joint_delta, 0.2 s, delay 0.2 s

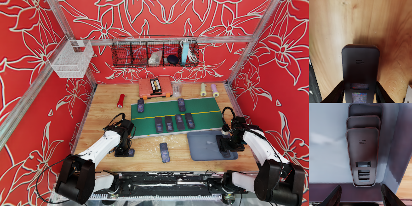R joints -10 73 43 -62 1 -12, 177 -339 56, -1 0 -100, 3 -100 0, 64. L joints -18 75 41 -59 -4 -108, 172 256 42, -3 7 -100, 100 0 -3, 47. Camera -99 63 864, 61 2 -79, 0 -100 -2

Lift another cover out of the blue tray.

R491497494505499480499 L498487531457499524456
